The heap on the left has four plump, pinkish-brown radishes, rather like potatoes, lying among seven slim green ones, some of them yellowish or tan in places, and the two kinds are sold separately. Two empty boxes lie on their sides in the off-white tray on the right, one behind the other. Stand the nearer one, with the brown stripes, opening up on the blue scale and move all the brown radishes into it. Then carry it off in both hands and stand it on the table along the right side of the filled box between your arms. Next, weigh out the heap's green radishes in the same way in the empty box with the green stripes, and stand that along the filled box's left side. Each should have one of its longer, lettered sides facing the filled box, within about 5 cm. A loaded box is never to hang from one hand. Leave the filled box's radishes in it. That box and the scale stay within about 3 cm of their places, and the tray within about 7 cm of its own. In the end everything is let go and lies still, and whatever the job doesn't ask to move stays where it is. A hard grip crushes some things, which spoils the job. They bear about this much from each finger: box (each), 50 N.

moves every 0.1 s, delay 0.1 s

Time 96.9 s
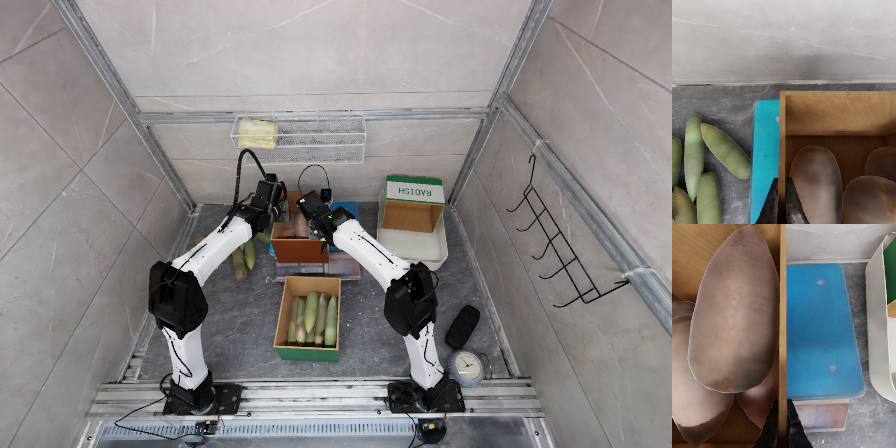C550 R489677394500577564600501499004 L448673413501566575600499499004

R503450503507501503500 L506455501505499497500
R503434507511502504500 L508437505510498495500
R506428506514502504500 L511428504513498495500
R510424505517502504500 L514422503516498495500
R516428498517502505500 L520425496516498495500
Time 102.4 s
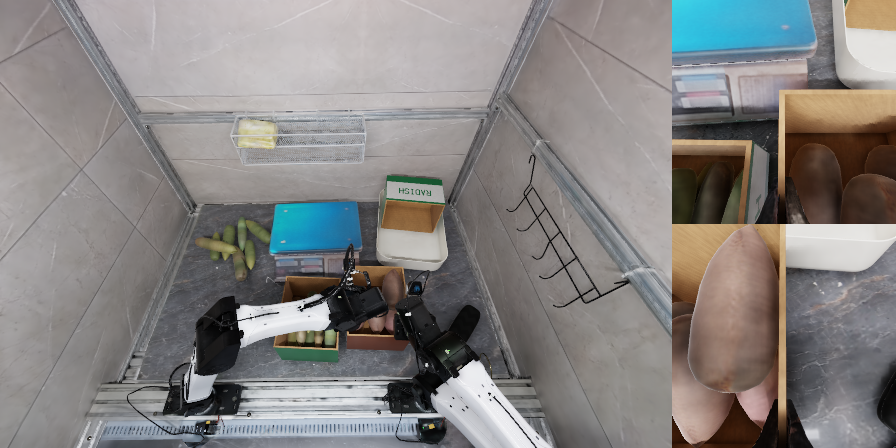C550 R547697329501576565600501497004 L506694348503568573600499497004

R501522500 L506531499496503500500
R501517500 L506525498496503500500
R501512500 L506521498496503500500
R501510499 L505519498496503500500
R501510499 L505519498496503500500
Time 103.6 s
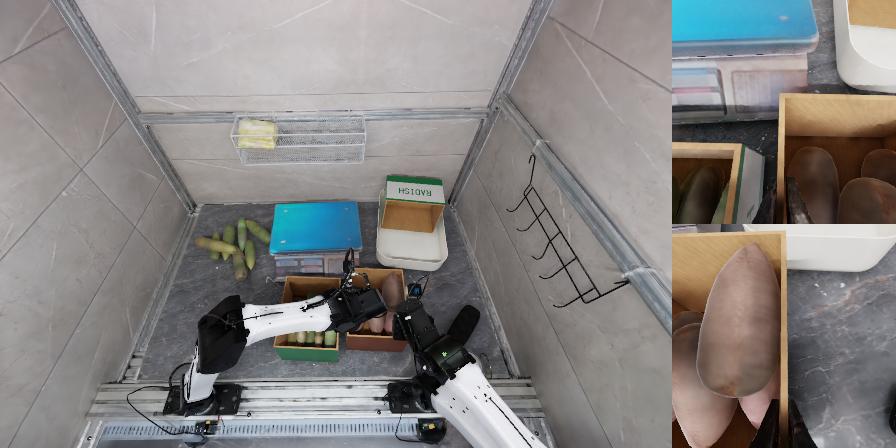C550 R545696333498568573600508495018 L508697351506566575600491500017

R506525485487499493500 L498521488495505509500
R507528481485498493500 L497521487494506509500
R507528480485498493500 L496520488495505509500
R507527479485498493500 L496519488494505509500
R507527479485497493500 L496517489495505509500
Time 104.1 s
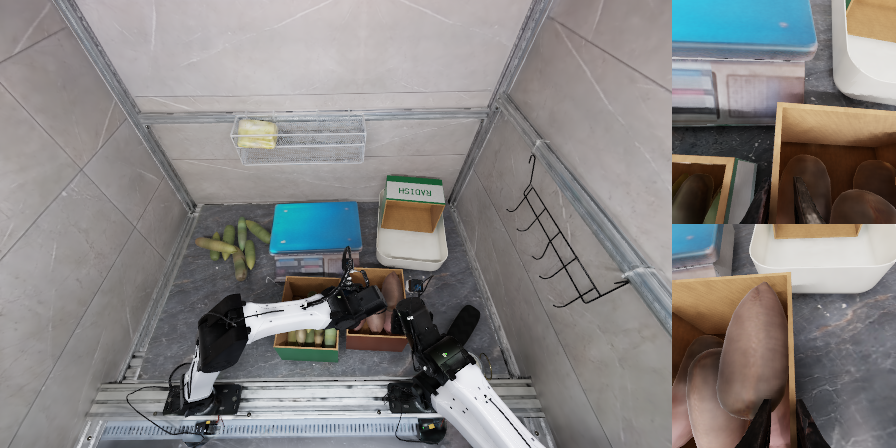C550 R545696335499566575600508494018 L508698352506566575600491500018

R507527479485498493500 L496515490496504508500
R507526479485498493500 L496514490496504508500
R508526479485498493500 L495514491496503507500
R508526479485498493500 L495513491496503506500
R507526479485498493500 L495514491496502506500
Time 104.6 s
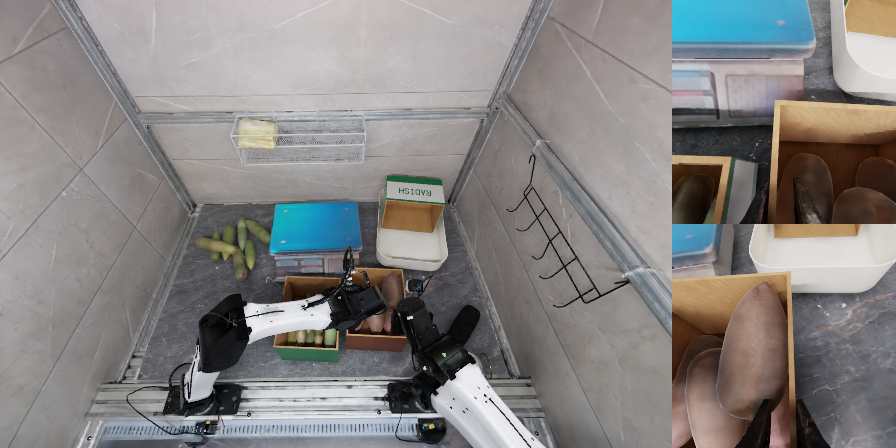C550 R545696335499567575600508494018 L508698352506566575600493498018

R507526479485498493500 L495514491496502506500
R508514479485498493500 L495501491496502506500
R508502479485498493500 L495489491496502505500
R508481478486498494507 L495468491496502505507
R508461479488498495507 L495448493497501504507
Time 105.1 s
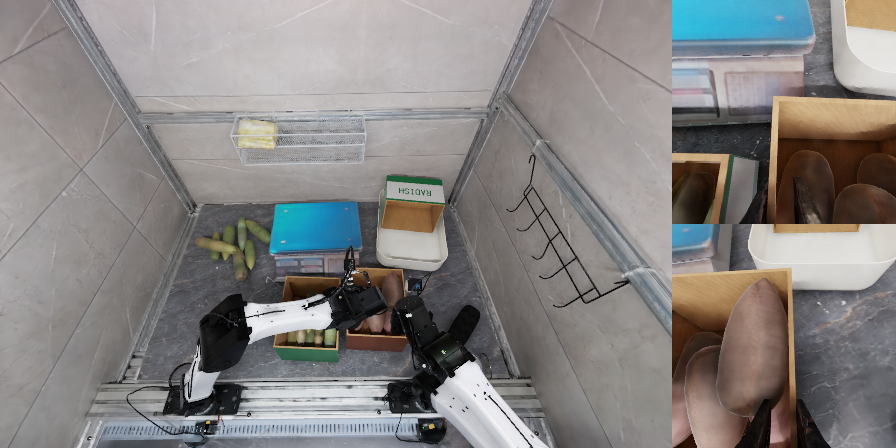C550 R545694334499570571600506495021 L508699350506570572600496496020

R511448487493496492509 L484430501499497502511
R516450493495495487506 L471423511501493500508
R522478501497492479505 L449440521501486498511
R524500508500490475500 L428455528500481497507
R522514514503487473500 L414465535500476495509
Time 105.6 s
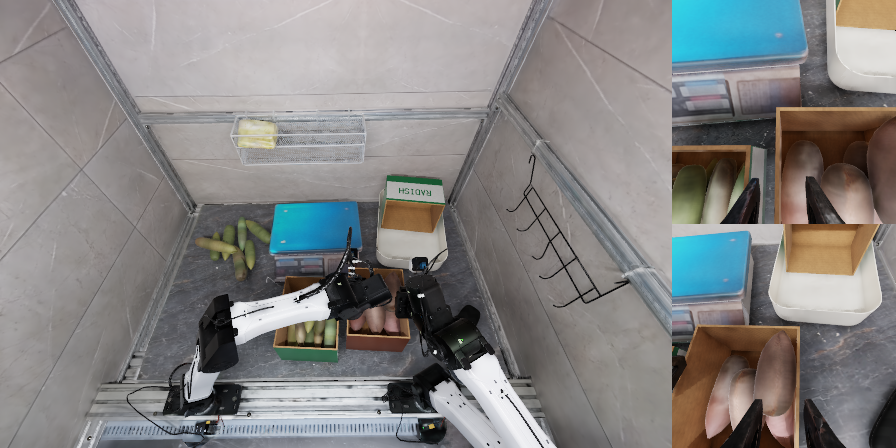C550 R546673339497564577600502502032 L502684351501574567600499500038

R518515520505484473500 L413469537500475493506
R515509524508483474500 L419471534501475492509
R512505527511482475500 L422474532501476492507
R510505529511482475506 L423476531502476492510
R509506531511482476506 L422476530502476492506
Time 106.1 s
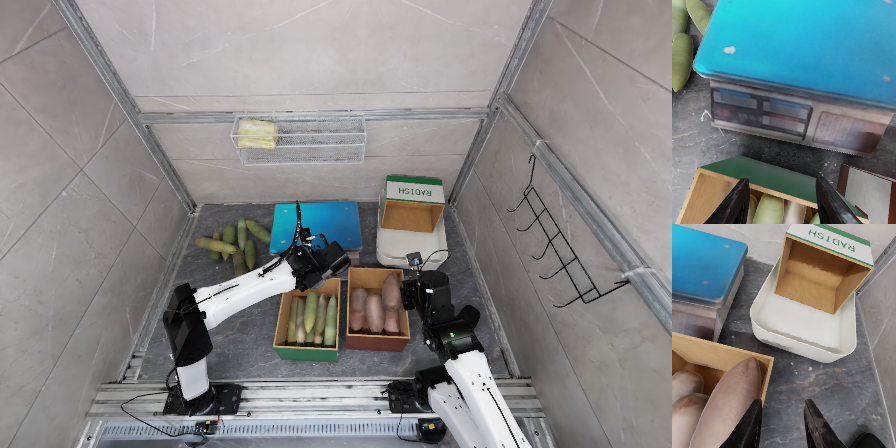C550 R551676349500553585596477514033 L475683363486578560596497526051

R508504532511482476500 L423477530502477493508
R507503532512482477500 L423478529502477493505
R506502532513482477500 L423482528502477494507
R505501532514482478500 L424484527502478494505
R505500533514482478500 L425486526502478495506
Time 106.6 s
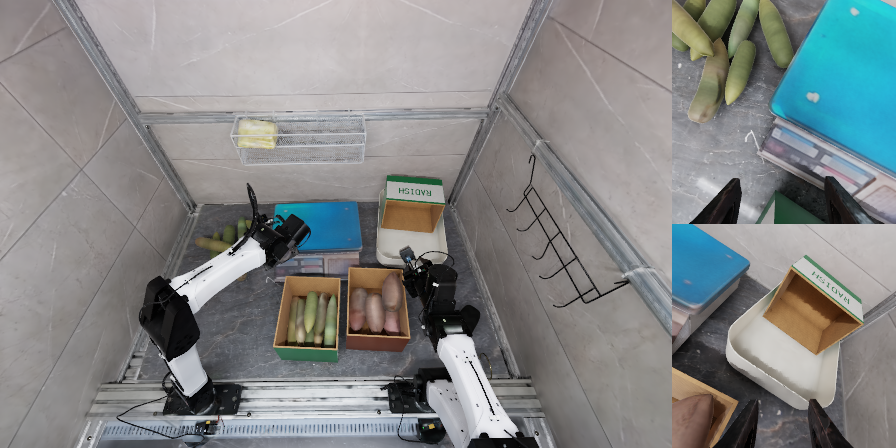C550 R555679364495538592583450525037 L447684376475583550585494553063

R504500534514482478500 L426488526503479495500
R504498535515482479505 L427492527503479496505
R504498535515482479505 L429496529502480497500
R505499536515482479500 L431501531501480498500
R505495537516483479500 L431503532501481498500
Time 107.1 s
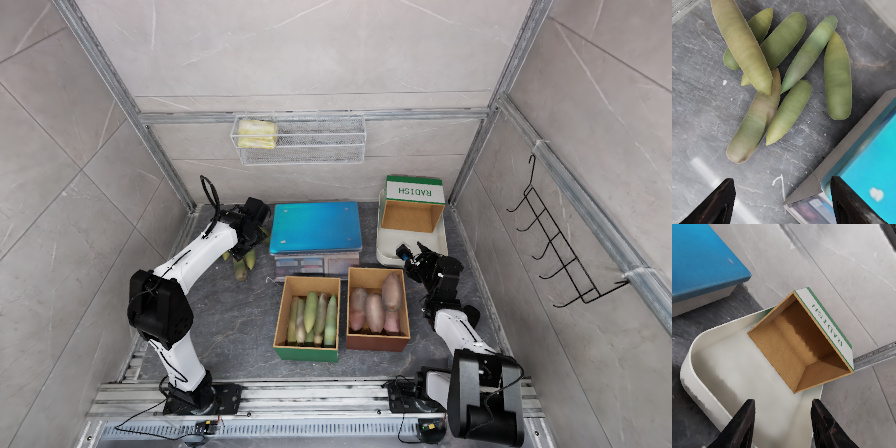C550 R558682379483525595563429530042 L419688386468587537566492575070

R505490540517483480500 L432503531501481498500
R506489541517483480500 L432503530501481498500
R507493541516483480500 L438502527502483499500
R507499540515484480500 L443502521501484500500
R507503540513484481500 L455498513501487501500
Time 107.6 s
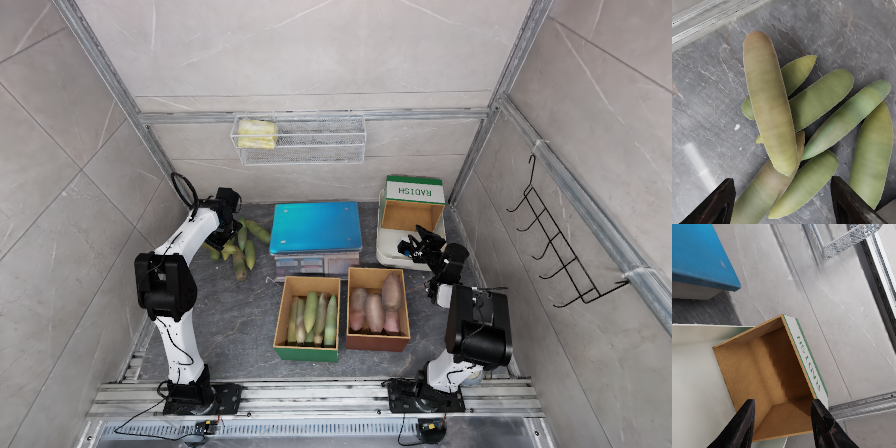C550 R561680397464507593535409520042 L393698399465591525544493589070

R507506540512484482500 L463494510501489501500
R508508541511485482500 L475488504502492502500
R509510541509486482500 L482484501503494503500
R508513537507487484500 L486482498503495503500
R508515534504489487500 L487482499503495503500
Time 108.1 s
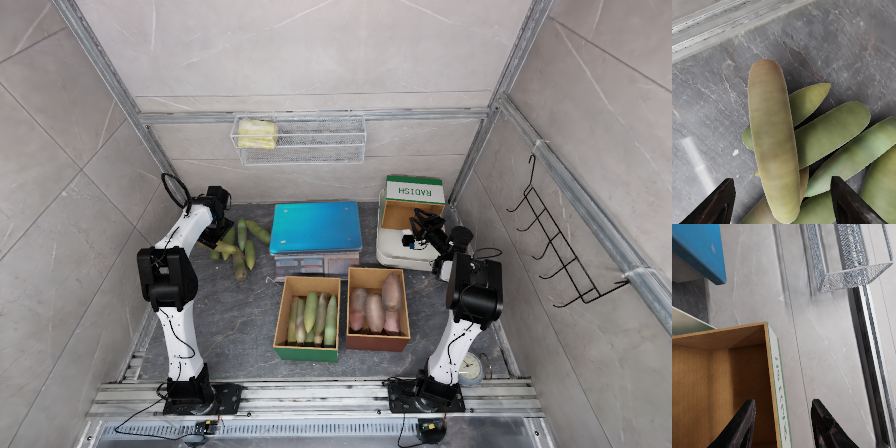C550 R563678414446496584509400501042 L388701402466591521540494592070

R508519526500492490500 L486482499503495503500
R508520521497494493500 L486482499503495503500
R507520513493497497500 L487484499503496504500
R507521509491500500500 L489488498502496504500
R507522507489502503500 L492490498502498503500
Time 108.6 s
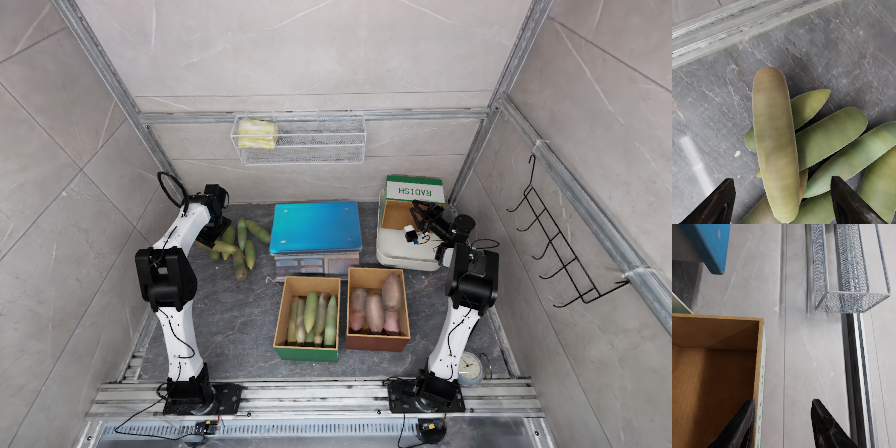C550 R563678420437494577497401489042 L385700402464591521537493593070

R508522507488503503500 L496490500502499502500
R509521508488503504500 L497491500
R509520507488503504500 L499492501
R508520507488503504500 L500492501
R507518505489503504500 L500493501
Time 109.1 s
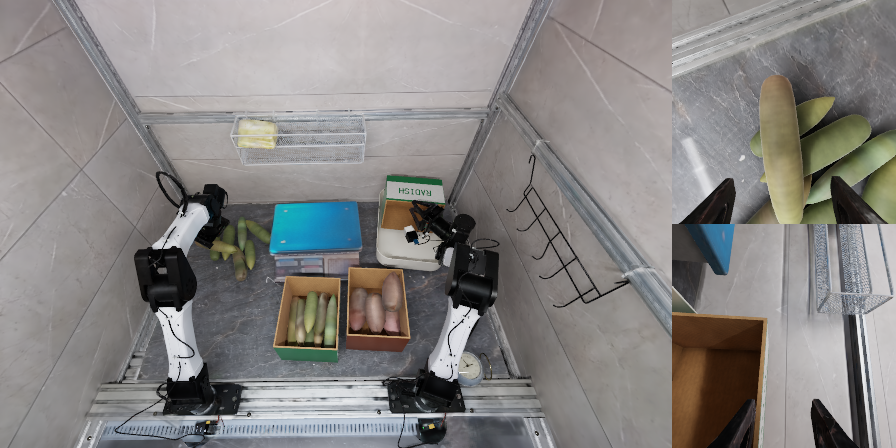C550 R564679420437495577497400491042 L384699402462590521536494593070

R505515504491502503500 L500494501
R503511503493502503500 L500497500
R502509502494501502500
R501506501496501501500
R500503500 L500503499
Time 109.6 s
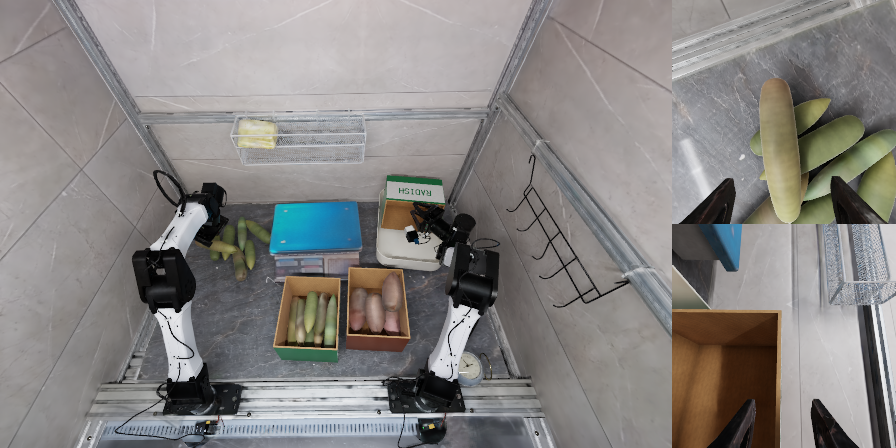C550 R565683421438499579499400499042 L384697402462590522536492593070

L501502499
R499498500 L501503499
R499497499 L501502499
R499497499 L501502499
R499497499 L501502499
R499497499 L501502499
R499497499 L501502499
R499497499 L501502500
R499497499 L501502500
R499497500 L501502500
R499497499 L501502500
R499497500
R501498509 L497513501500499500500
R502498519 L493525502501499500500
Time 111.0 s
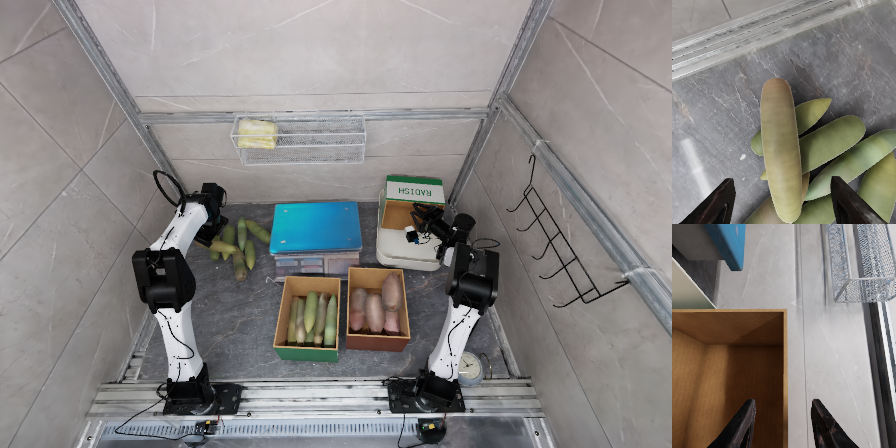C550 R565683422439500579499400500042 L384697402462590522536493593070

R504499528501499500494 L489535504502498500500
R505509532498500501494 L486536508504498500500
R504519530494500502489 L486531514506499500500
R502521528493500503490 L488531517505500500500
R499518519494500503493 L490531516504501500500
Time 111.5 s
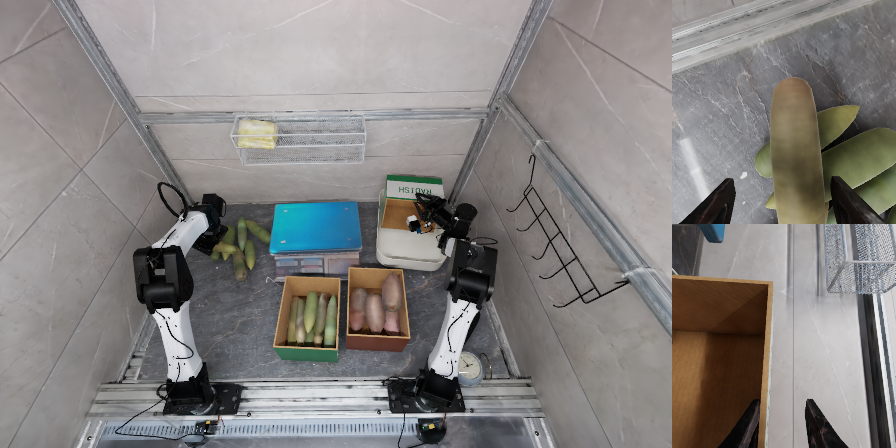C550 R569680431439497579498400495031 L380708400461590521533493594070

R497515511495500502500 L492535514
R496514505495500502500 L495532509
R496513504495500502500 L498525507
R496512504496500502500 L500518505
R496511504496500502500 L500515504
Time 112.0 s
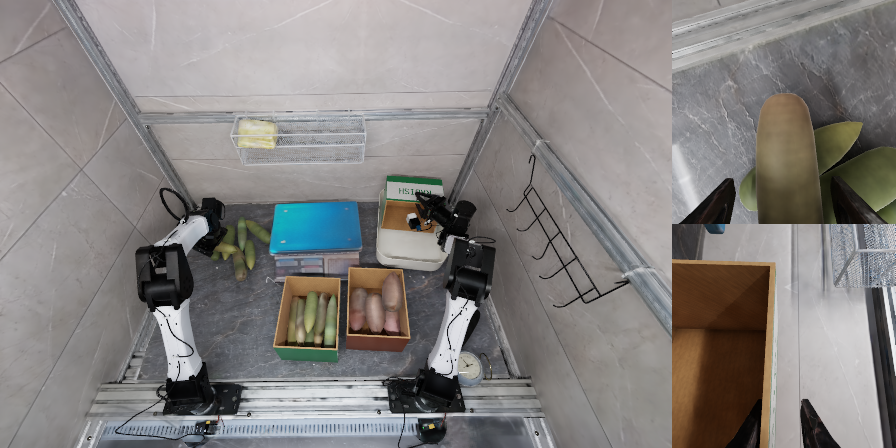C550 R569681434439498579498400497026 L378714404461589524533489594070

R497510504497500501500 L500515502
R498509503497500501500 L500516502
R500506502 L500515501
R500502501 L500511500
R501501500 L500505499
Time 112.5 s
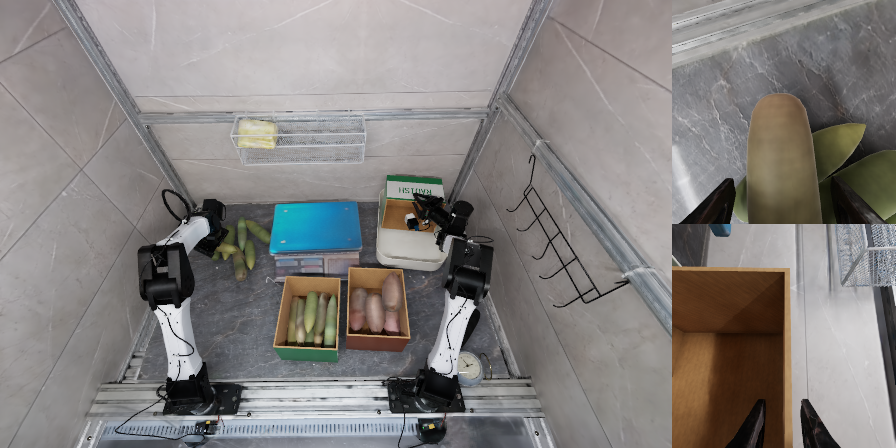C550 R568683435439500579499400499026 L378717404462589523534490593070

L500500500
hold
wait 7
R500501500500500500494 L500499500500500500494
R500501500500500500494 L500499500500500500494
R500501500500500500489 L500499500500500500489
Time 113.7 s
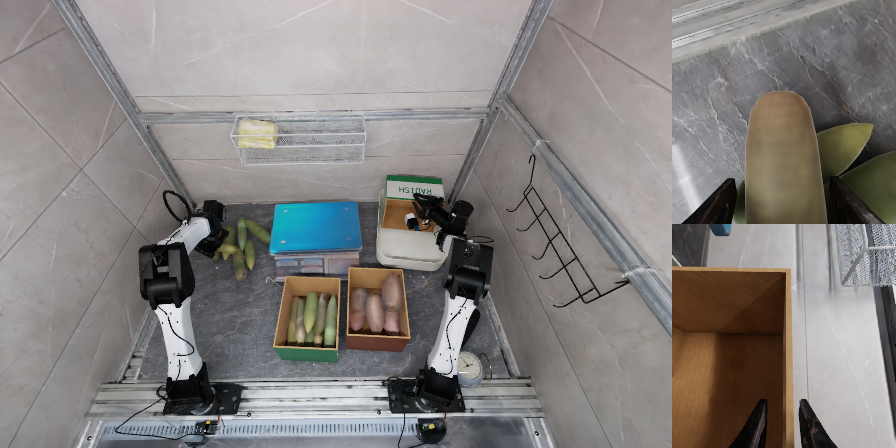C550 R568683435439500579499400499023 L378718404462589523534490593067

R500500500500500500489 L500499500500500500489
R500500500500500500491 L500499500500500500489
R500500500500500500494 L500499500500500500489
L500499500500500500489
L500499500500500500489
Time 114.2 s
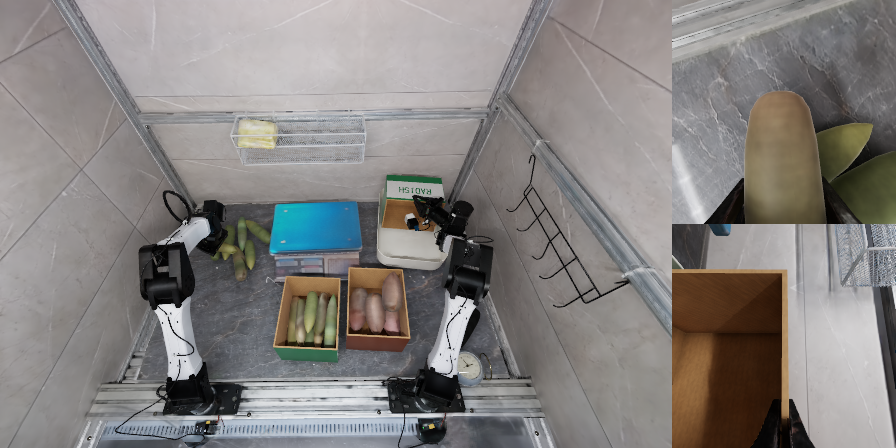C550 R568683435439500579499400499004 L378718404462589523534490593047

L500499500500500500489
L501499500500500500489
L501499500500500500489
L501500499500499500494
L500500499500499500494
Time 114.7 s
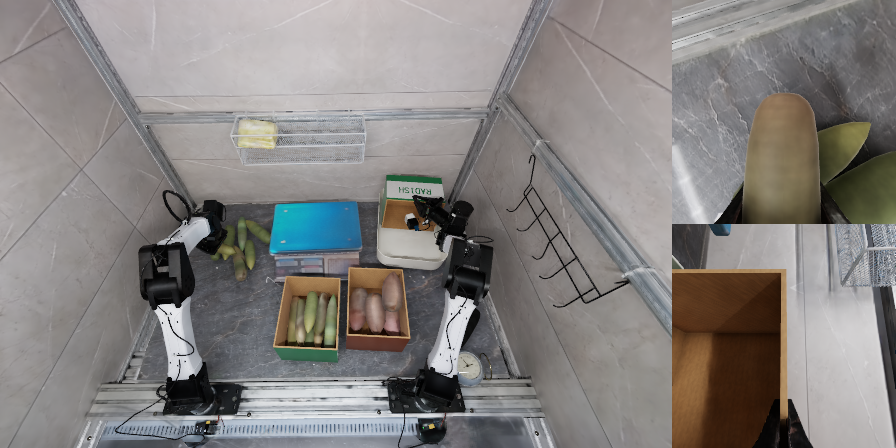C550 R568683435439500579499400499004 L377718404462589524534490593039

R500501500499500501496 L503486498500501500494
L505473497500503501504
R500489499 L508451496502508501500
R500477497499500501504 L511430496504512503500
R500458495 L513411497507517504500
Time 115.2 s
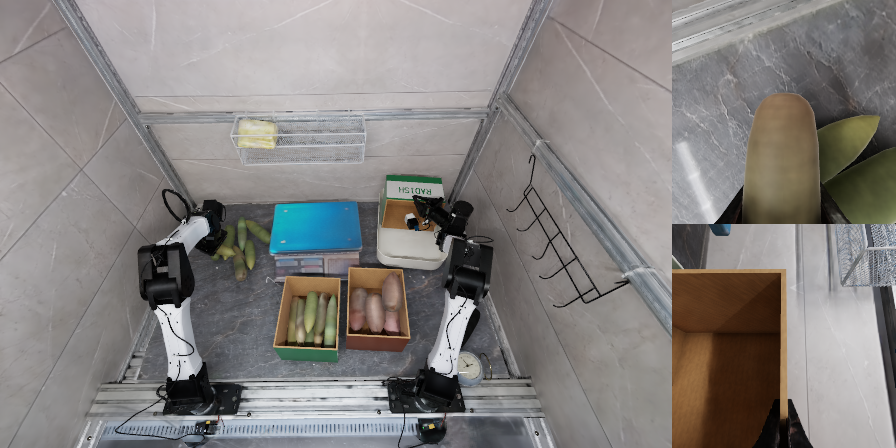C550 R568683435439500579499400499004 L378714401463591520538495592040

R500440493498501502500 L515400500511521505500
R498419490499502502500 L518401500511525506500
R497400488502502501500 L518407497510527506500
R487396478501506500500 L518412497508528506500
R477401467498509500500 L518414496508528506500
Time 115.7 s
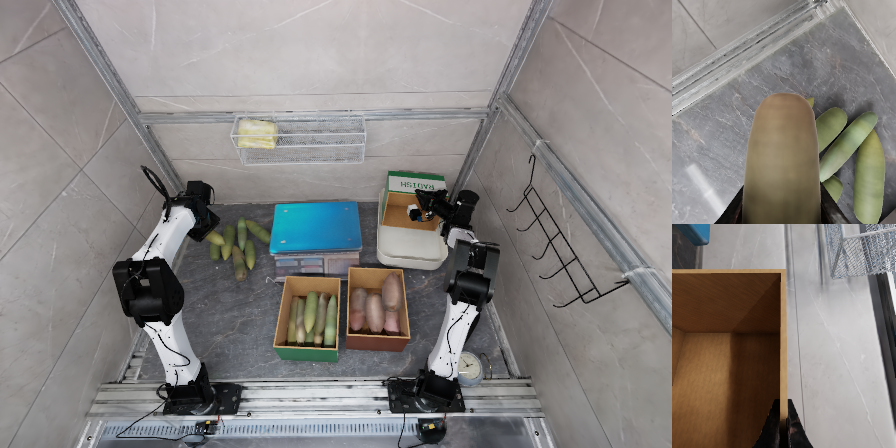C550 R569672434441507581504401511004 L383685400466587536558490580040

R466425458493512501500 L519415496508528506500
R461449454488513502500 L520416494508528506500
R462470456485516503500 L518428493508524506500
R467480458483518504500 L516440493507520505500
R470479461484519506500 L512460494505514503500
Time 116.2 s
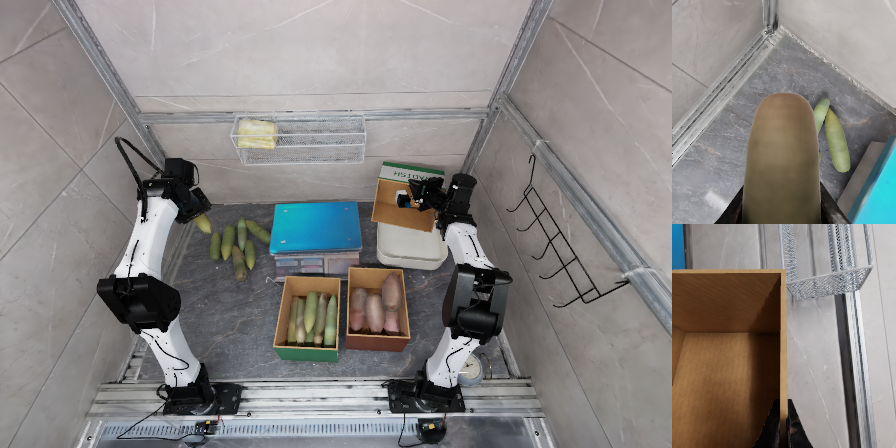C550 R555651420453519586508404526004 L387660399474583549580489559040

R472474463486520508500 L509472497505509502500
R473472469489520511500 L507481500505506501500
R475473473490521513500 L506484502506504501500
R477475480493521517500 L505483504507503501500
R479474486495521519500 L505482505507502501500
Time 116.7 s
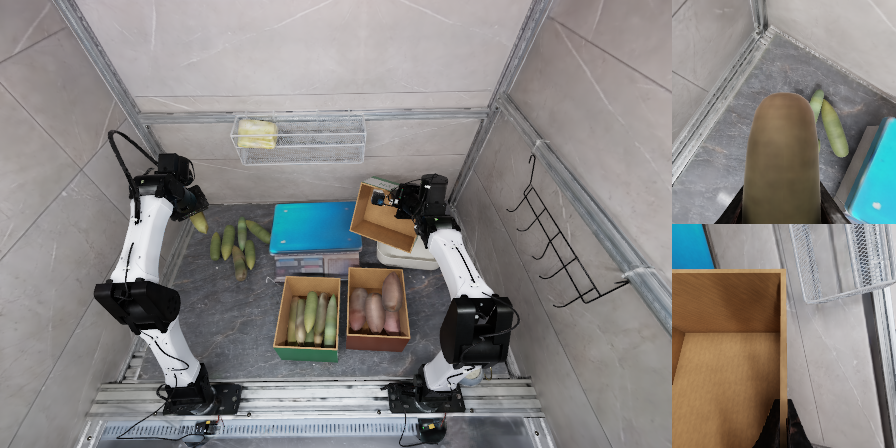C550 R540651408469539587523414546004 L389655397477584550585492553040

R480466491499522521500 L504483505507502500500
R473466492500519525500 L503483504507501500500
R465466493501516528500 L501485503507500500500
R468466496503517528500 L500488502505500500500
R477465501503520527500 L500495502
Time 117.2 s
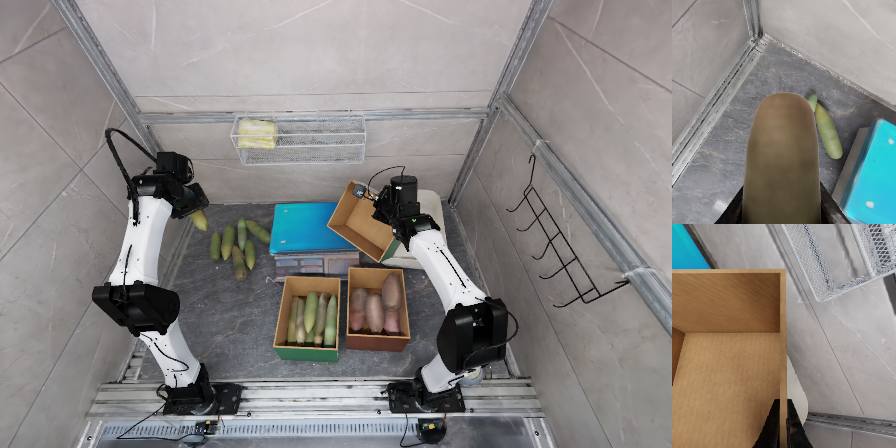C550 R527651404482546587552430548004 L390650397478580556586488550040

R479467503503521526500 L500503502
R478469503502521526500 L500505502
R477469501502521527500 L499505502
R477471501502521527500 L499505502
R477473501501521527500 L500506502
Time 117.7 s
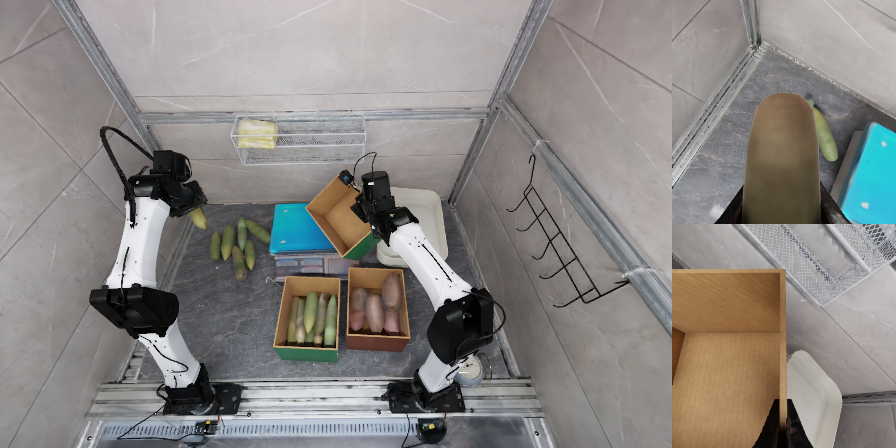C550 R517649404490549587575447539004 L390649397478579557586488550040

R476482503500521527500 L499506502
R474489504498520526500 L499506501
R472502506496520526500 L499506501
R469511508494519525500 L499506501
R467522510492518524500 L500505500
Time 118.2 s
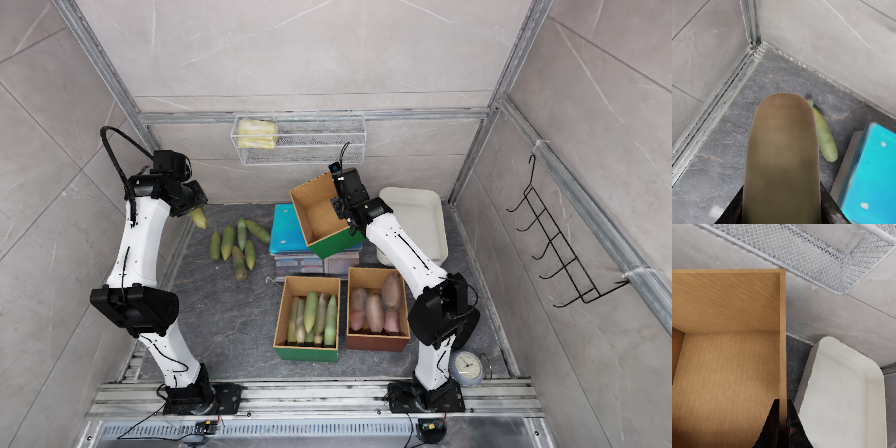C550 R504655406498558581593472523004 L390650398478580556586488550040

R466528512491517524500 L500503500
R470526511493515522500
R473522510495513520500
R478511508498510517500
R480508507500506514500
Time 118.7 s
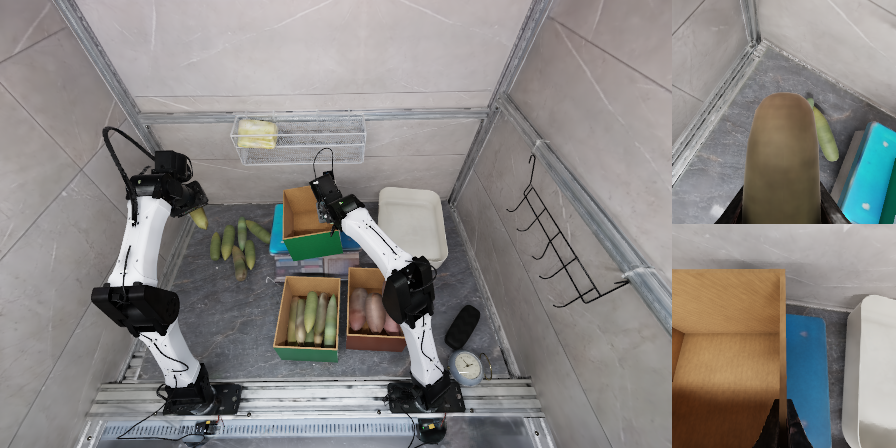C550 R495671410501570572599490509004 L390651398478580556586488550040

R484509506501503510500
R486511505502501508500
R488508505503500506500
R489505505503499504500
R492502503503499502500
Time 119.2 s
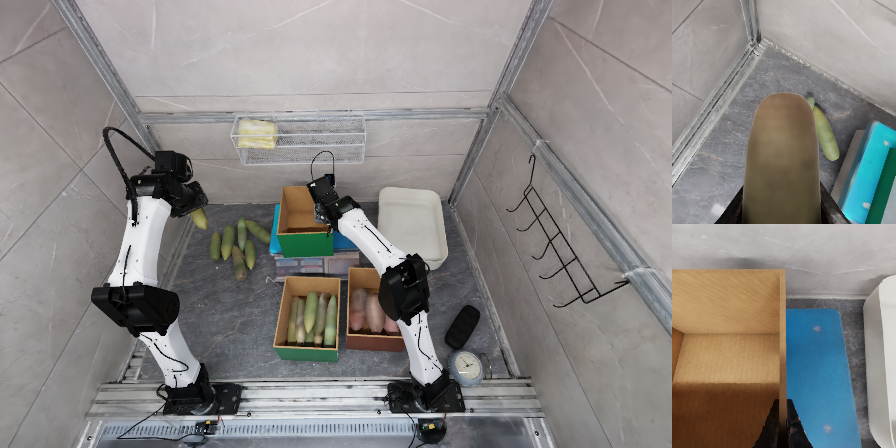C550 R492675411498571571600500503004 L390651398478580555586488550040

R492501503503499501500
R492502503503499501523
R492501503503499501523
R493501503502499501515
R495499503
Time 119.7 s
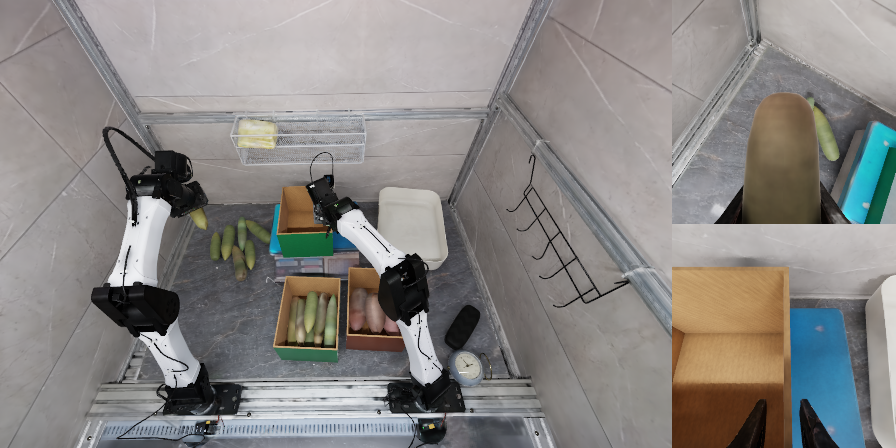C550 R492676411498570571600500503025 L390651398478580556586488550040

R496500502
R496500501
R497488495502499501500
R498475488504499501500
R499460481506499501500
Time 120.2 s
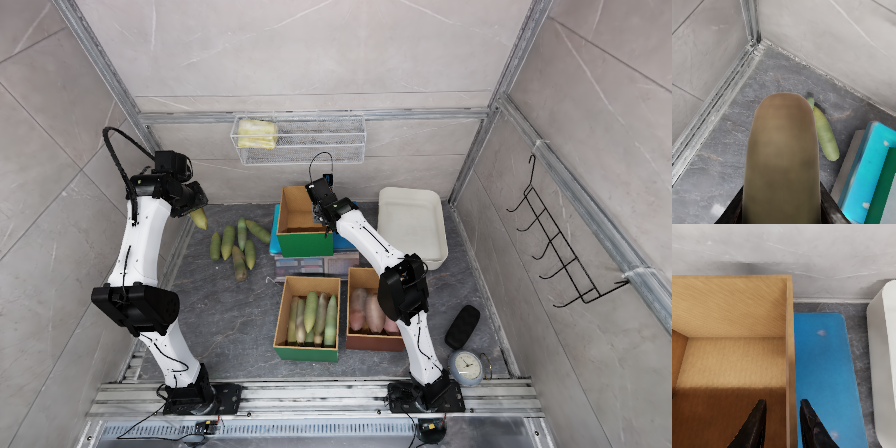C550 R491675412498569573600500503025 L390651398478580556586488550040

R500445474508499501500
R506431470510497502500
R515421469513496503500
R531430472514490504500
R540444477514484505500
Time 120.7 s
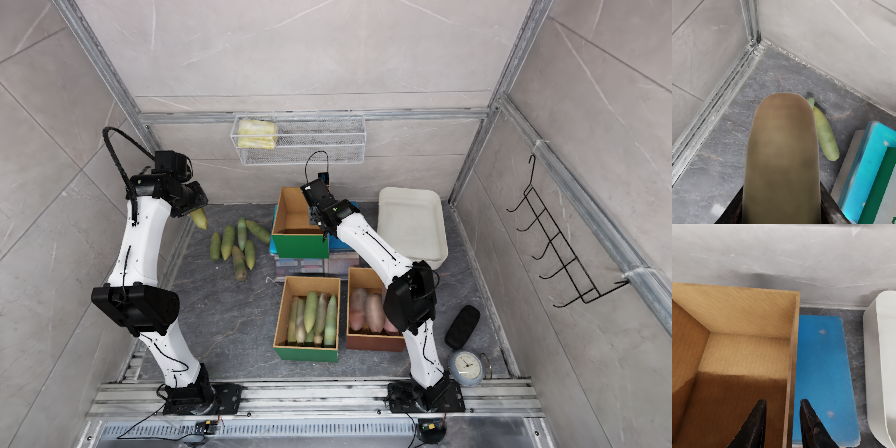C550 R489664403494565576600500508025 L390651398478580556586488550040

R543458482514478505500
R544461490515476507500
R538461490517472507500
R531459487518469508500
R528458484518467508505
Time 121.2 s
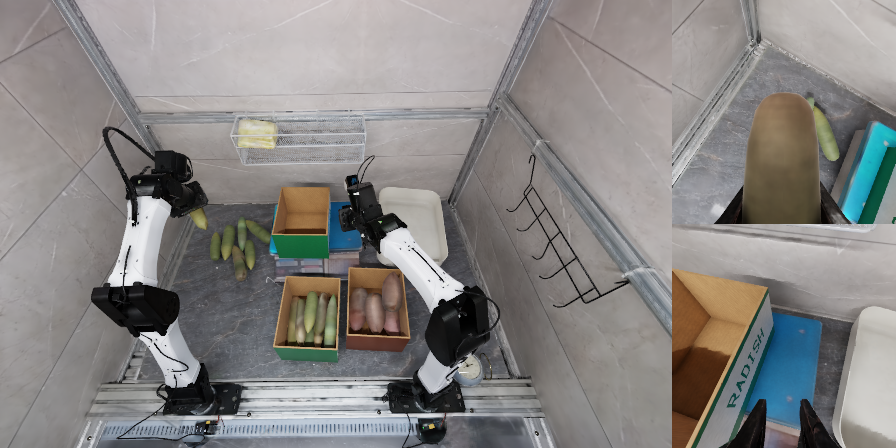C550 R509660396475559577596502529025 L390651398478580556586488550040

R527458482518467507505
R525460480518466506500
R524463477518466506500
R517466477516470505500
R511468477514474504500
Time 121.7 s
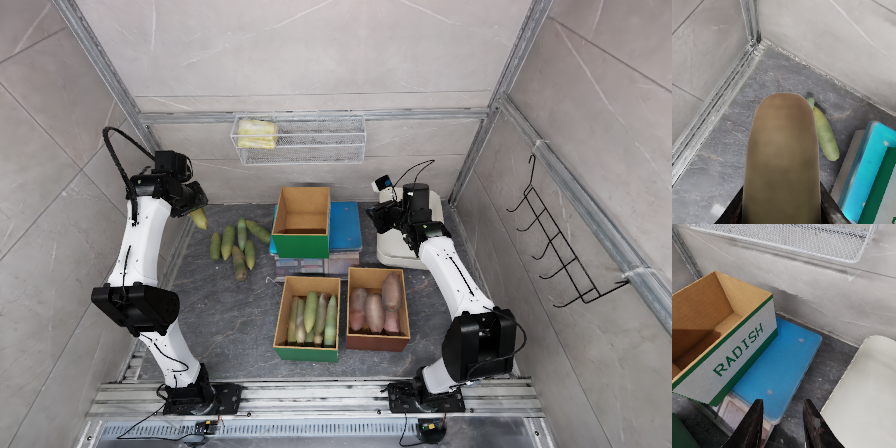C550 R526655394446546570580504559030 L390651398478580556586488550040

R500470479512480503500
R495473482509486502500
R495476485507491502500
R498478487506495502500
R500478489505496501500
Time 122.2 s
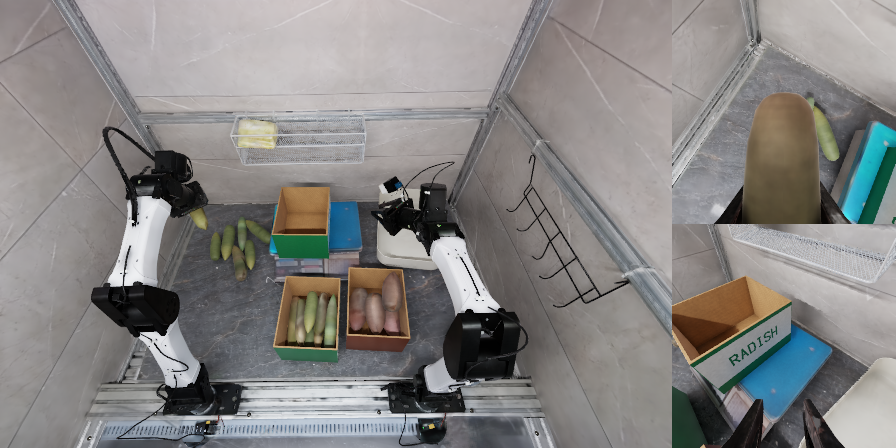C550 R526653391435541564571502570030 L390651398478580556586488550040

R501479490505497501500
R502481491504498501500
R502484494503499501500
R501489497
R500495500
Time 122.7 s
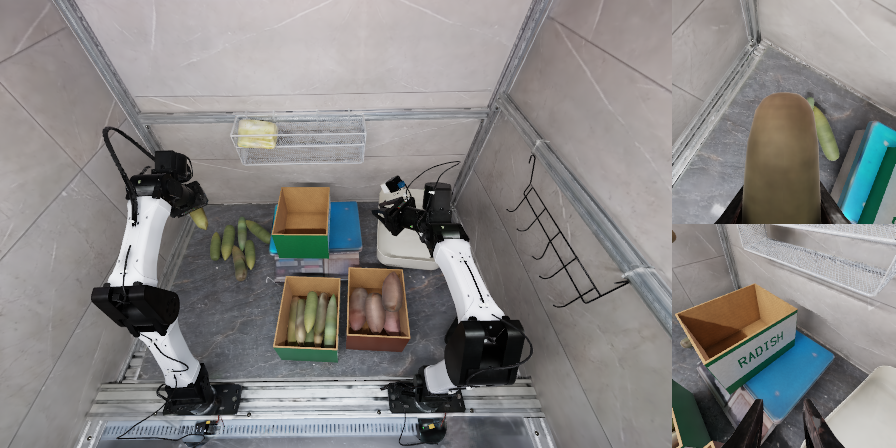C550 R526648389432537564569500573030 L390651398478580556586488550040

hold
hold
R501501501
hold
hold
